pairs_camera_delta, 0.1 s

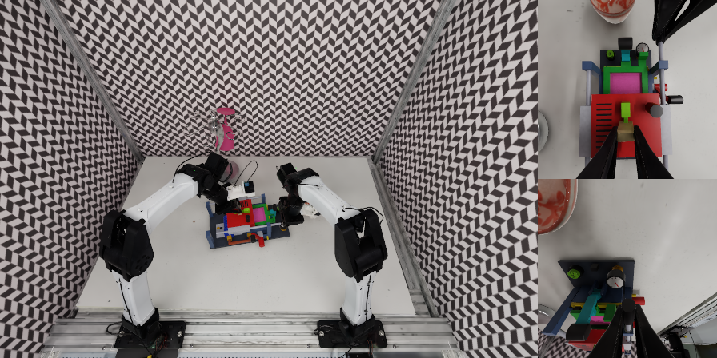R 59 155 881, -19 64 75, 17 77 -62, 15. L -110 104 877, 49 49 72, 17 76 -63, 20. Camera 880, -1 -63 -77

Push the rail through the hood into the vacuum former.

R: position x=-10 y=+2 z=+0 rotation rx=-1.4 ry=-2.1 rz=+1.6 grip=-15 | L: position x=+0 y=+0 z=+0 grip=-12
